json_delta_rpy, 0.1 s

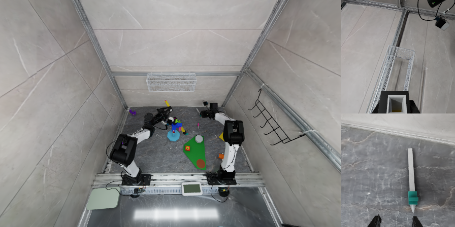R 568 -269 94, 66 26 -71, 29 -95 -9, 37. L 424 67 317, 61 -77 19, 1 -23 -97, 26. Camera -122 65 910, 65 -1 -76, -1 -100 0

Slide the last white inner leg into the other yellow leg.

{"right": {"position": {"x": 0.4, "y": -2.1, "z": -1.6}, "rotation": {"roll": -0.6, "pitch": 0.1, "yaw": 0.1}}, "left": {"grip": 0.00}}
